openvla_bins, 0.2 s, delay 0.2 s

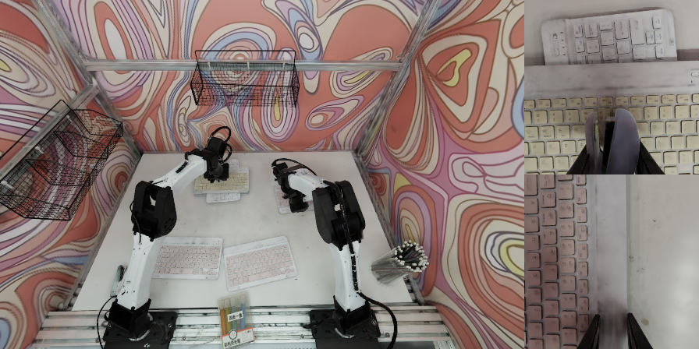R 168 137 892, 39 51 77, 11 80 -58, 26. L -188 5 958, 0 24 97, 100 -1 0, 36. Camera 797, 0 -63 -78

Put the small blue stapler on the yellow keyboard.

128 128 128 128 128 128 53 128 128 128 128 128 128 78
